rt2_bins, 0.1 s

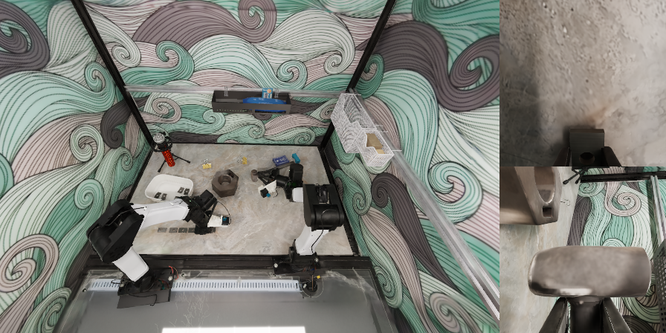R 381 -197 156, 55 82 -18, 16 12 98, 20. L 187 61 23, -4 -24 -97, -99 12 1, 22. Camera -146 -61 882, 62 -10 -77, -12 -99 3

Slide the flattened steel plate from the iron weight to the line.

0 128 128 128 128 128 128 255 128 129 128 130 128 128 159
